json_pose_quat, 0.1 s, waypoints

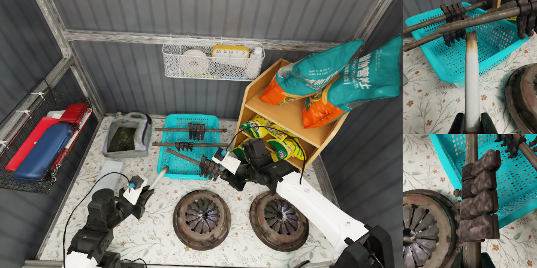R 311 -59 186, 29 57 -77, 90 -44 1, 16. L 245 210 160, 78 -48 -40, -54 -84 -5, 14. Camera -47 17 871, 62 2 -78, 6 -100 2
{"right": {"position": [0.311, -0.059, 0.186], "rotation": [0.176, -0.796, -0.500, -0.291], "gripper": 0.016}, "left": {"position": [0.245, 0.210, 0.160], "rotation": [0.134, 0.799, -0.251, 0.530], "gripper": 0.014}}

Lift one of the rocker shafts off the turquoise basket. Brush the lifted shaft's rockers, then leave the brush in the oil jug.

{"right": {"position": [0.314, -0.056, 0.235], "rotation": [0.177, -0.792, -0.457, -0.363], "gripper": 0.000}, "left": {"position": [0.245, 0.190, 0.177], "rotation": [0.137, 0.789, -0.239, 0.550], "gripper": 0.000}}
